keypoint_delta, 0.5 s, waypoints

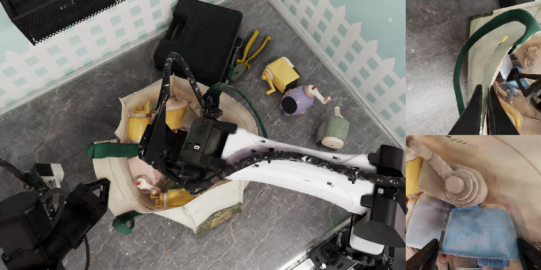R 20 666 208, 12 91 39, 99 -9 -8, 94. L -193 633 128, 27 62 74, 60 -71 37, 5. Camera 820, 0 94 35, 100 0 0

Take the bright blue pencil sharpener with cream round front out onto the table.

R503519505515503499503495499 L500500500498502499504495502
